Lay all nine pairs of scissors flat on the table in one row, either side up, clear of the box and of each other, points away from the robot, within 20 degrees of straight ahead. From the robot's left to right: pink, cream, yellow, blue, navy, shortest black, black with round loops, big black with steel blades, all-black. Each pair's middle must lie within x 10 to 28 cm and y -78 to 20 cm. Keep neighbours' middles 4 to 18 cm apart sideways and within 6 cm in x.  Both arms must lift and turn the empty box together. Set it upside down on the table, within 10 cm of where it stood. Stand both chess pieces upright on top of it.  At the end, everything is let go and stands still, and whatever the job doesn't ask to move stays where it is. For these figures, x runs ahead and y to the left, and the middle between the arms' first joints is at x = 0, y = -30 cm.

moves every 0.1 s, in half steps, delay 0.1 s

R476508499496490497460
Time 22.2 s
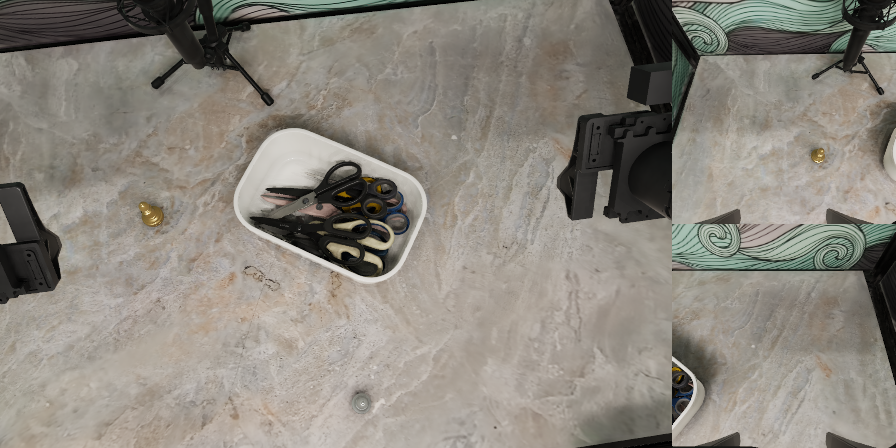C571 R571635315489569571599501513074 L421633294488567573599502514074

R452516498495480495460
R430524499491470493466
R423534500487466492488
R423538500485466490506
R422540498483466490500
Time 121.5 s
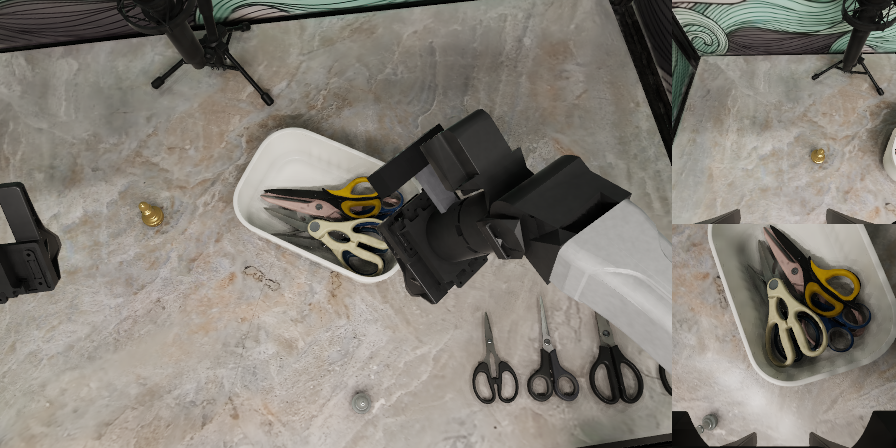C571 R526659293463592510570521568045 L421633294488567573599502514074

R459500553506458471500
R472500543507470481500
R475500539506472483500
R475498535504474482500
R469502536504474482500
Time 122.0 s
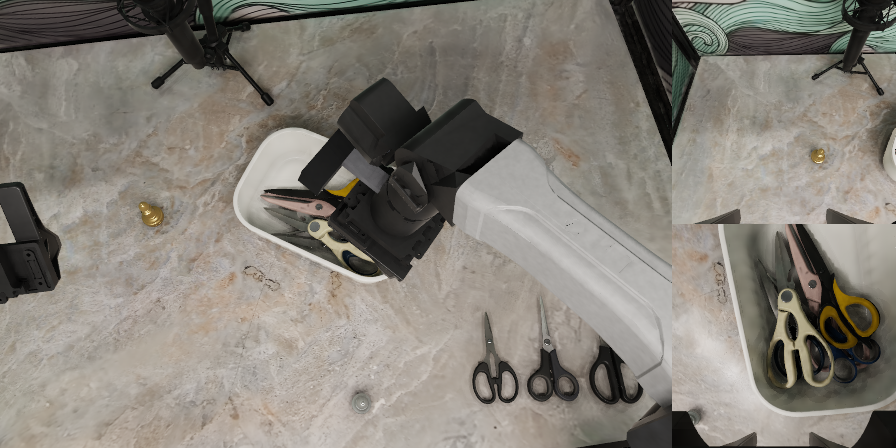C571 R519660299478598502558511581045 L421633294488567573599502514074

R478504527504480488500
R485504524503482490500
R487500524503484492500
R481502524503482492500
R481504522501482490500
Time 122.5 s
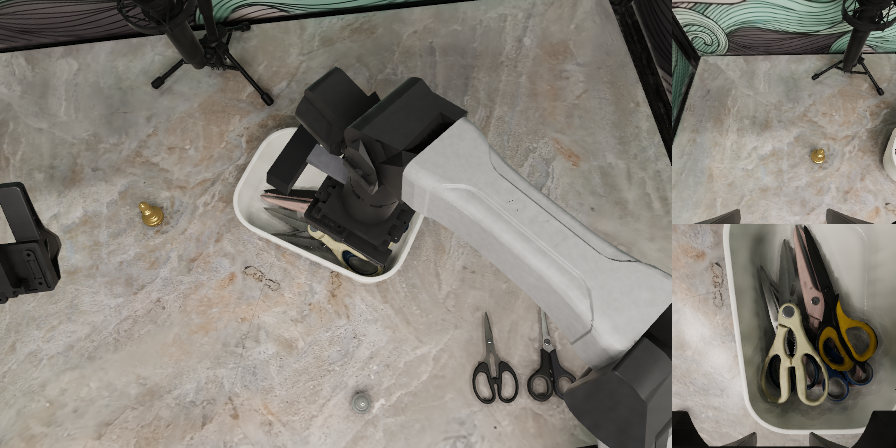C571 R515660303487599501549506587045 L421633294488567573599502514074

R481504520499482490500
R481504522501484490500
R485504518503488494500
R490504513502490498500
R495502509500492500500
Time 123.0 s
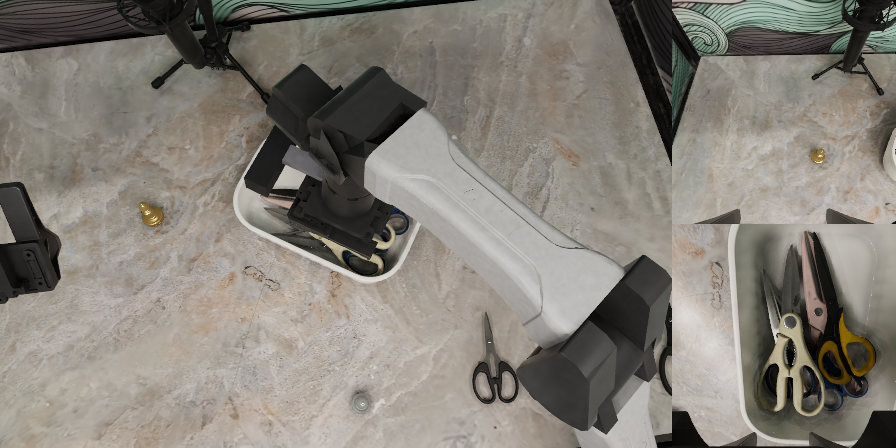C571 R513661305493600500543503590045 L421633294488567573599502514074

R495502507
R495502507
R495504507
R497504506
R497502504
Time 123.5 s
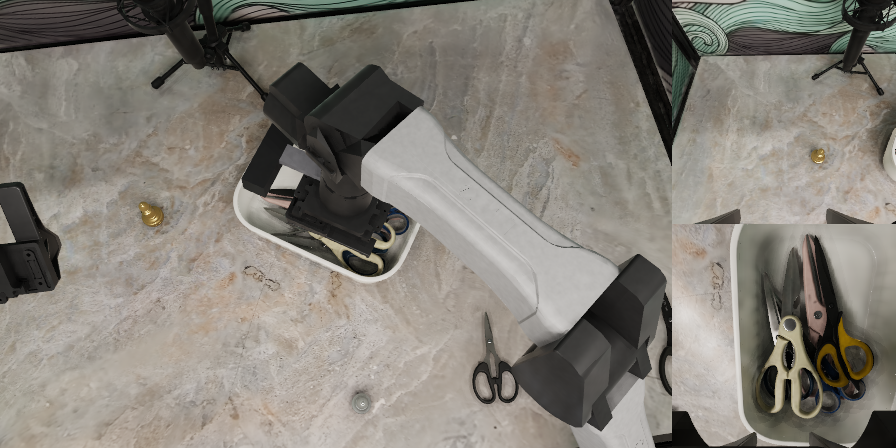C571 R512661305493600500541503591045 L421633294488567573599502514074

hold
hold
hold
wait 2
R498518502498502498500
R495536505495502495500
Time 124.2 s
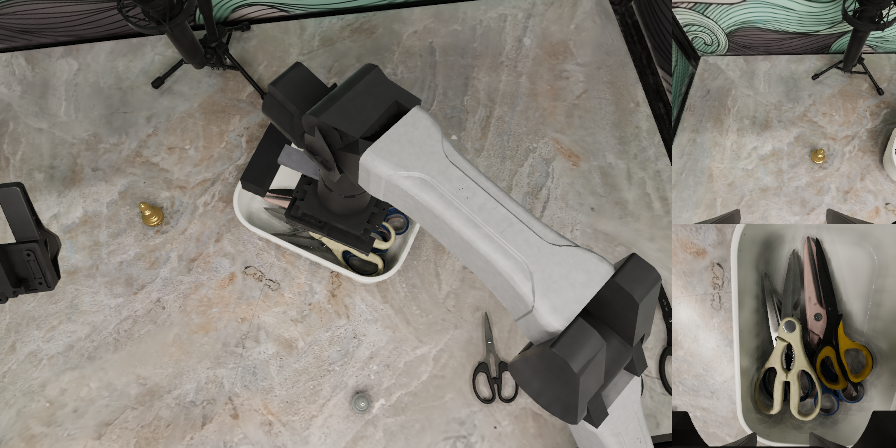C571 R512661306493600500540503592045 L421633294488567573599502514074

R493552505491504491500
R493556507491504491500
R495538505495504495500
R498526502
R498520502
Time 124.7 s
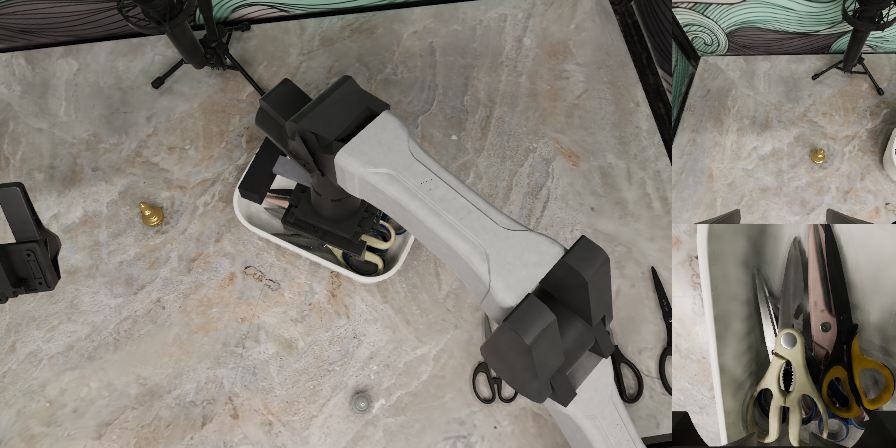C571 R511671307499600494540506591045 L421633294488567573599502514074

R500524498
R505524493498504498500
R505516493
R503514496
R503516496
